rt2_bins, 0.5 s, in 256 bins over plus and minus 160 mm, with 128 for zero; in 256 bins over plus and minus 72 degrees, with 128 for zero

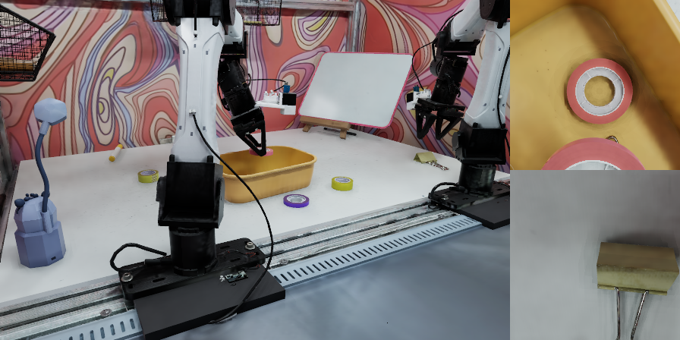R 213 -417 82, 12 10 -99, -13 -98 -12, 57. L 271 57 93, -22 -33 -92, -89 44 5, 53. Camera -461 437 320, 85 -42 -32, -45 -89 0

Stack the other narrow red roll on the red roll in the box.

0 128 128 128 128 128 128 99 127 127 127 128 128 127 137
